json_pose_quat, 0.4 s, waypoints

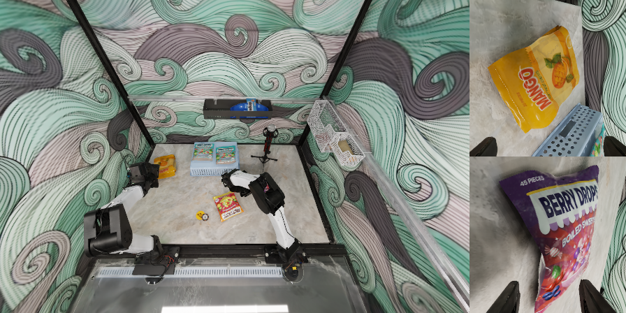R 332 -185 47, 26 -71 -66, 6 -67 74, 48. L 393 393 132, 78 11 -62, 63 -14 77, 82. Camera -118 -49 894, 64 -1 -77, -1 -100 1
{"right": {"position": [0.332, -0.185, 0.047], "rotation": [0.399, 0.907, 0.083, 0.108], "gripper": 0.048}, "left": {"position": [0.393, 0.393, 0.132], "rotation": [0.247, 0.661, 0.609, 0.362], "gripper": 0.082}}

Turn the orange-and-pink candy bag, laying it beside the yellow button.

{"right": {"position": [0.311, -0.203, 0.066], "rotation": [0.458, 0.879, 0.117, 0.057]}, "left": {"rotation": [0.246, 0.662, 0.609, 0.362], "gripper": 0.083}}
